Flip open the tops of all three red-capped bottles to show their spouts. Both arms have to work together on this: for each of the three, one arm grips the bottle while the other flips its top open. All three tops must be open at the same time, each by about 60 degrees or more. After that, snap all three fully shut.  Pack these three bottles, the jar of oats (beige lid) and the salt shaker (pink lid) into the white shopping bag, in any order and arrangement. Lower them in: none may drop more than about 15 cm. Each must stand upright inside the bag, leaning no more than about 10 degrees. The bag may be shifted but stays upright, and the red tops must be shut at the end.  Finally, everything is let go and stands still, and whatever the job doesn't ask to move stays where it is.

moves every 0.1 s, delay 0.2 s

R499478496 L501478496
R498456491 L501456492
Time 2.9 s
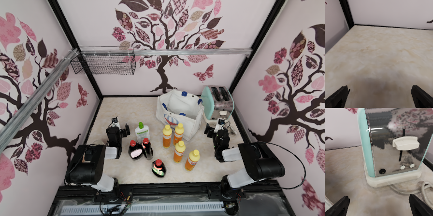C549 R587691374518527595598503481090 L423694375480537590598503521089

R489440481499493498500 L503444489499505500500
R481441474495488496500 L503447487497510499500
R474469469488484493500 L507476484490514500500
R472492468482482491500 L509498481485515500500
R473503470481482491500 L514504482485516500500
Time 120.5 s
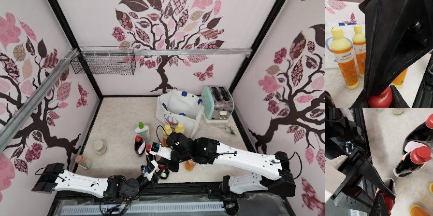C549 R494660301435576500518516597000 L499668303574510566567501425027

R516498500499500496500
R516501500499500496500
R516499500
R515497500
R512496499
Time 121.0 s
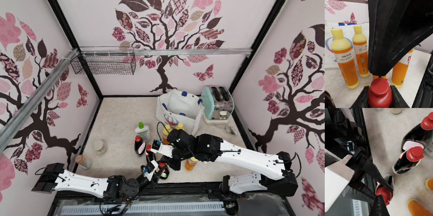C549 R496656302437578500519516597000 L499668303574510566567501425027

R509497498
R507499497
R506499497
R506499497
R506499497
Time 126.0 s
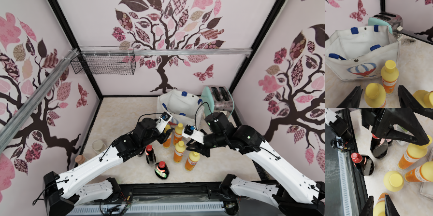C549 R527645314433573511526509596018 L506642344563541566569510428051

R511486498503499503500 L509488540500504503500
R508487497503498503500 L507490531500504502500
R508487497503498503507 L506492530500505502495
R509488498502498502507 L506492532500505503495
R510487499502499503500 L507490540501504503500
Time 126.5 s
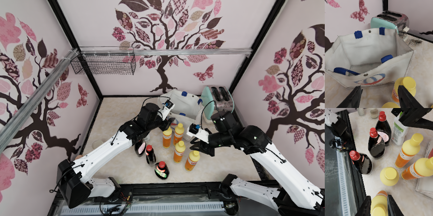C549 R531643315432572514527508596027 L509641358563545564567510427050

R508488497502498503500 L506493532501504502500
R508488496503498503507 L505496530500504502500
R508488496503498503507 L505496533500505503500
R510487497503499503500 L505493542500504502500
R507488496502498502500 L504496533500504502500
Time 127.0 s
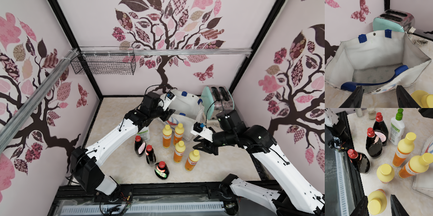C549 R534642316431571516529507596037 L510640372563548561565511425047

R507488495502498502506 L502501531500504502500
R508489496502498503506 L503502532500505503500
R510489497503499503500 L503499541501505502500
R507489496503499503500 L502501534500504502500
R506489494503498503500 L501505532500504502500
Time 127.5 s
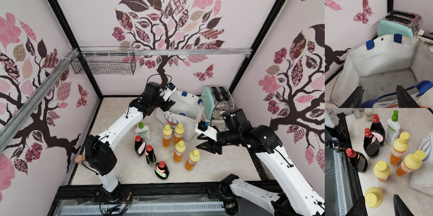C549 R538640318431570519531505595044 L512639387563549560563513423047

R507488495502498503500 L501506533500505502500
R508488496502499503500 L501504539501505501500
R506489495502498502500 L499506532500504502500
R505490494502498502500 L498509526500503502500
R504490494502498502500 L500508520500504501500
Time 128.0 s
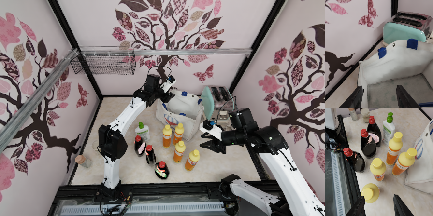C549 R542638318430568522533503594044 L512641403564549559560514422047

R504490495502498503500 L500506519501504501500
R503491494502498503500 L499506519501503500500
R502491494502498502500 L498507516
R501491494502498502500 L498507513
R501492495501498502500 L499505511
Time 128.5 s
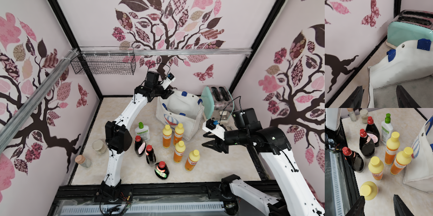C549 R544637319430567524534502594044 L511643411565549558559515421047

R501492495 L499505511
R501492495501498502500 L499505511
R501492495501498502500 L498506511500502501500
R500492495 L498507509
R499492495 L498506506
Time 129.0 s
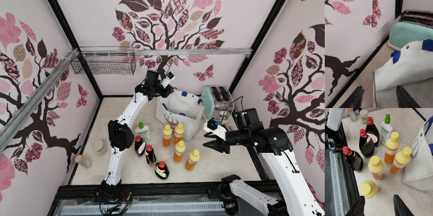C549 R545637318430567525534501594044 L511644415566549557558516420047

R499493495 L498506503
R499493495 L499504502
R499493495 L499503503
R499494496 L499503503
R499497497 L499503503
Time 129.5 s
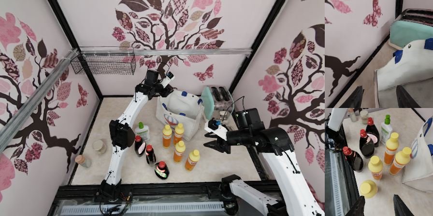C549 R545636318429566525533500594044 L511644416566549557558516420047

R500499498 L499503502
L500502501
hold
hold
hold
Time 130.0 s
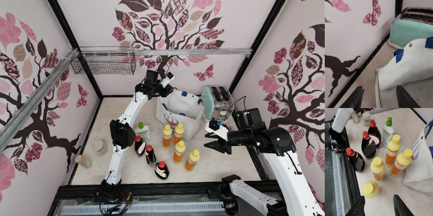C549 R545635317428565524532501595044 L511646417566550556557516419047

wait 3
L499509501500499500500
L498516502500497500500
L497518502500497500500
L497504502503497498500
L498488502506496497500
L498493501504496498500
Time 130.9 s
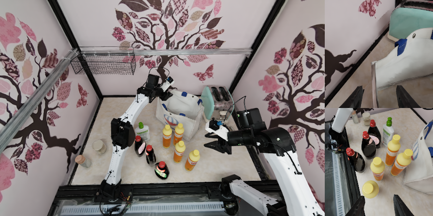C549 R545635317428565524532501595044 L511655418565553554557513419047

L497495501503496499500
L498499501502496499500
L498502500501497500500
L499506500500497500500
L499509499499497501500
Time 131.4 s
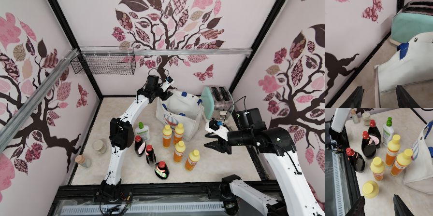C549 R545635317428565524532501595044 L511654419566548557558516420047

L498509498498497501500
L498510497497497502500
L497510496496497502500
L497510496496497502500
L497511495496497502500
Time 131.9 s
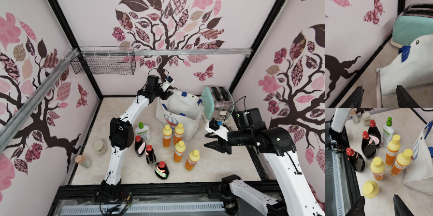C549 R545635317428565524532501595044 L512654420567546559558518421047

L497510495496497502500
L497510496496497502500
L497510497495498502500
L498510497496499502500
L498510496496499502500
L498509496496500502500
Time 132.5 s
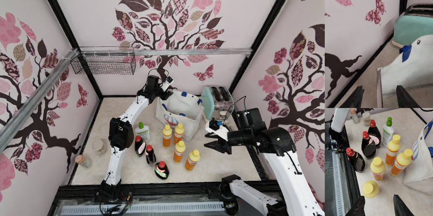C549 R545635317428565524532501595044 L511654420565546560560518422047

L499509497496500501500
L500508498497500501500
L500508499
L500507499
L500506500
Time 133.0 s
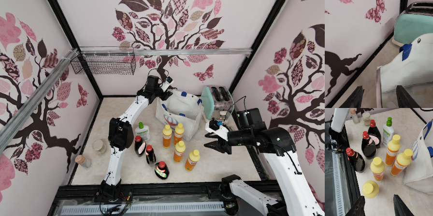C549 R545635317428565524532501595044 L511654420564547560560517422047

L500506500
L500506500
L500506500
L500506500
L500506500
L501506500
L501506500
L500506500
L500505500
L500502500499500500495
L500498500499500500495
L500498500499500500492
L501498501499500500492
L501497503501500500492
L500496505502500499492
L500496507503500499492
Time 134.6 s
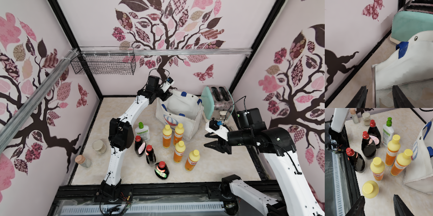C549 R545635317428565524532501595044 L511655418564551558559515421035

L499495508504500499492
L499495508504500499492
L499495507503500499492
L500495506503500499492
L501496504503500499492
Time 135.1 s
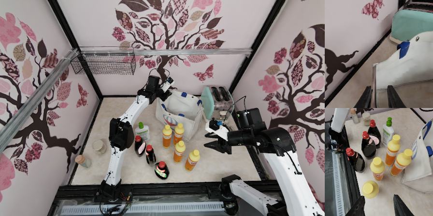C549 R545635317428565524532501595044 L511655418564551558560515421020

L501496502502500499493
L501497501502500499494
L502498500501501499495
L503499499501501499495
L503499498501501499495
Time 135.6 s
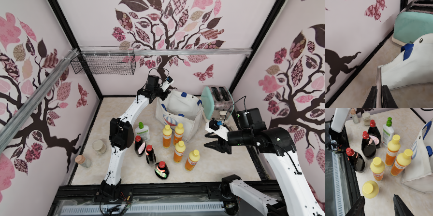C549 R545635317428565524532501595044 L510654420563550559560516422007

L503499498500501499495
L502499498500501499495
L503499498500501499495
L501495498500501499506
L499490498
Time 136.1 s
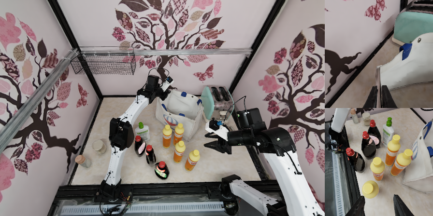C549 R545635317428565524532501595044 L510654420564549559560516422006

L495488498
L491485499
L491486499
L492486499
L493486499
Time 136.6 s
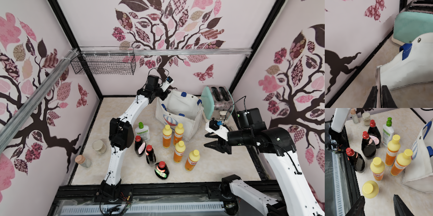C549 R545635317428565524532501595044 L510654420564550559560516421006

L494486499
L494486499
L494486499
L495486499
L498487500
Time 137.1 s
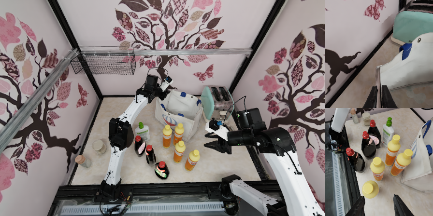C549 R545635317428565524532501595044 L509654419564550558559516421006

L501487500
L502487500
L503488501503500498500
L503488501504500498500
L503488501503500498500
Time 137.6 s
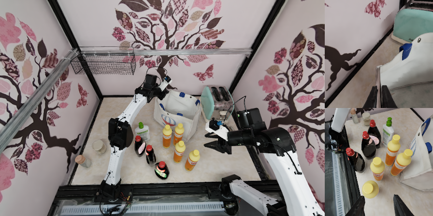C549 R545635317428565524532501595044 L507654419563552557560514421006

L503489501503500498500
L503489502503500499500
L503492501503500499500
L502494501
hold
hold
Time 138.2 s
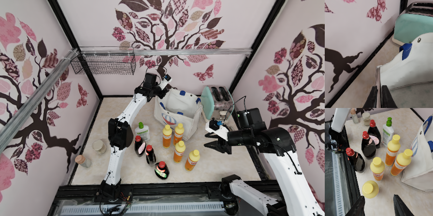C549 R545635317428565524532501595044 L508651420564550559560515422006

L500502499
L500502500
L499502500
L499503499
L499503499
hold
L499497499
L500496499
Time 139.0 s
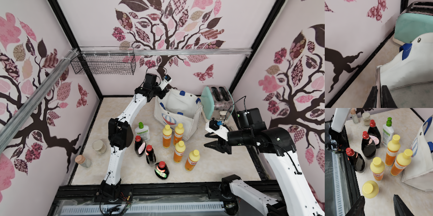C549 R545635317428565524532501595044 L508652420564550559560515422006

L500496499
L485496500501496500500
L469496501501492500500
L465495500501491500500
L455489502502489499500
L451489504502489499500
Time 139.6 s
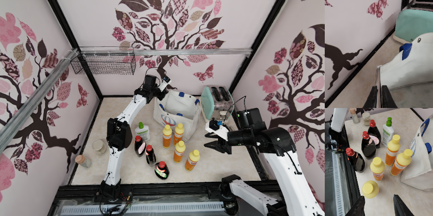C549 R545635317428565524532501595044 L505654419562551560562515423006

L457489503502491499500
L457489501502491499500
L457489499503491499500
L462490498503492499500
L459489498503492499500
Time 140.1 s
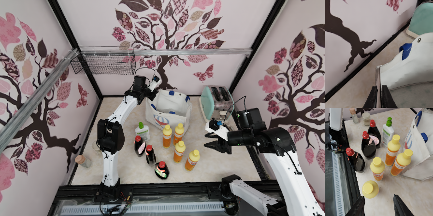C549 R545635317428565524532501595044 L488654419554552567571515431006

L457489498503491499500
L461490497502492499500
L459489496502492500500
L458489496503492500500
L462491495503493500500
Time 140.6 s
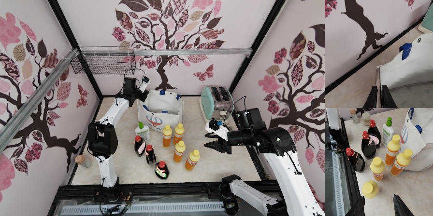C549 R545635317428565524532501595044 L472654418546552572578515440006

L459492494502492500500
L458491494503492500500
L463492493503493500500
L460492492502493500500
L459491492502493500500
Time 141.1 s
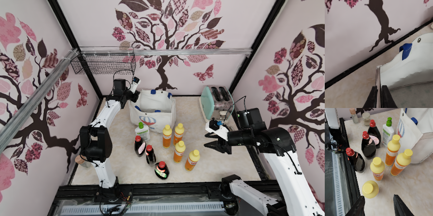C549 R545635317428565524532501595044 L456653415538551577584515448006

L464492492502494500500
L462493490502494500500
L462494489502494500500
L466495489502495500500
L464494489502495500500
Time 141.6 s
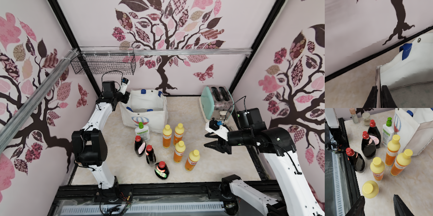C549 R545635317428565524532501595044 L440652412529551581590515459006

L463494488503495500500
L468494489503496501500
L466494487502496501500
L465493487502496501500
L469494487502497500500
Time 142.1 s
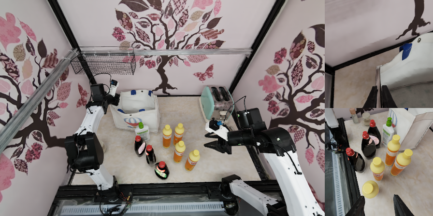C549 R545635317428565524532501595044 L424652408519551584594515469006

L466496485501496500500
L466496484501496500500
L470497486501497500500
L471499486501497500500
L476501487501498500500
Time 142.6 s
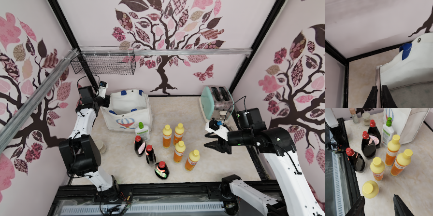C549 R545635317428565524532501595044 L408651403511550586597515479006

L479502488501498500500
L486500491
L489499493502500501500
L491498494
L491499494502501501500
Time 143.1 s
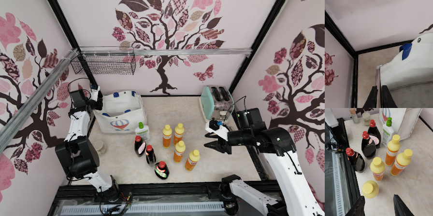C549 R545635317428565524532501595044 L398653399505551586598515486006

L494498495
L495498496
L496498496501501500500
L494498495
L493500494501500500500
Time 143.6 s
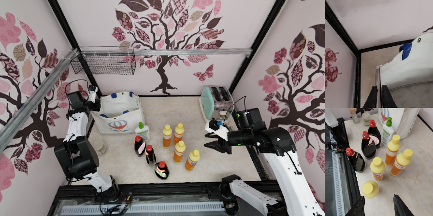C549 R545635317428565524532501595044 L395654398503550586598515488006

L494500495
L497500496
L499499497
L500499497
L501498497
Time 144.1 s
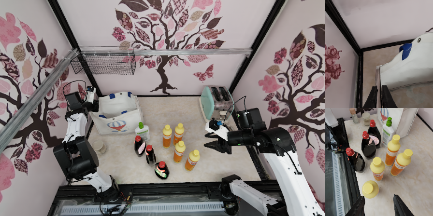C549 R545635317428565524532501595044 L392654397501550586598515490006

L501498497
L501499498
L501499499
hold
hold
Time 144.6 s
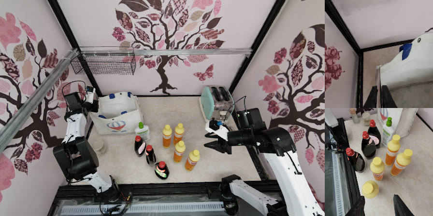C549 R545635317428565524532501595044 L392654396502550587598516489006

hold
hold
hold
L500500500500500500534
L500500500500500500534
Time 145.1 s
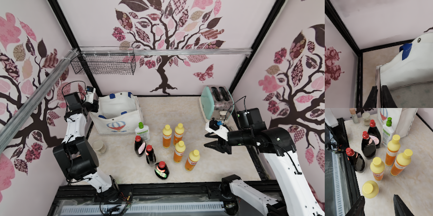C549 R545635317428565524532501595044 L393654396503549587598516488006

L499501500500499500519
L498505500
L498507500
L498507499
L497494494
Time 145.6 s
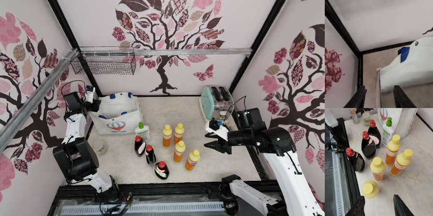C549 R545635317428565524532501595044 L393652396504547588598516487039

L497481489
L506469480497499500500
L516457475
L528462471498502501500
L535476470496502500500
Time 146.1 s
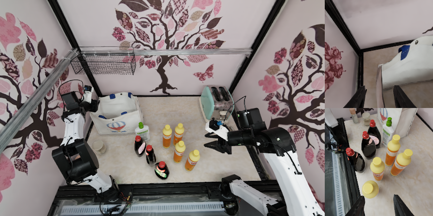C549 R545635317428565524532501595044 L393649393503549587598514489039

L539490471493502498500
L530503481492501497500
L529511480491501497500
L530515478490500497500
L537514473490501497500
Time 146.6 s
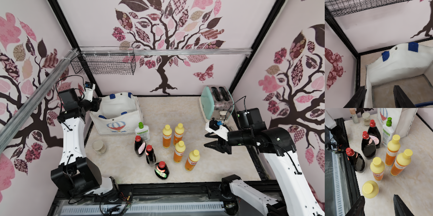C549 R545635317428565524532501595044 L404636383505548588598516486039

L529508479493500498500
L527506478494500498500
L528510477493500498500
L535514473492501498500
L526511479493500498500
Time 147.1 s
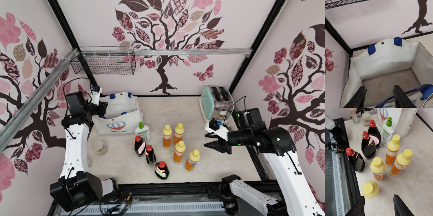C549 R545635317428565524532501595044 L416636375508552585598513483039

L525511479493500498506
L526513478493499498506
L533517473492500498500
L525513478493500499500
L521511478494499499505
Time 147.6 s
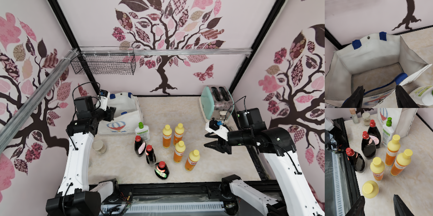C549 R545635317428565524532501595044 L429638366512555582597510479045

L523515477493499499505
L530519472491501499500
L522515478493500499500
L518515477493499500505
L519519475493499500505
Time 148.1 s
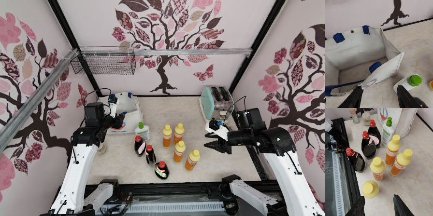C549 R545635317428565524532501595044 L442640357517558580596507474049

L526522470492501500500
L518517478493500500500
L514519479493498500500
L516524478493498501500
L520529473492500501500
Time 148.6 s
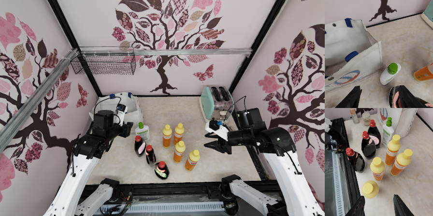C549 R545635317428565524532501595044 L452643348522560577595503470054

L513522478494499501500
L505520485495497502500
L503521488496496502500
L504522489495498503500
L503519490496498503500
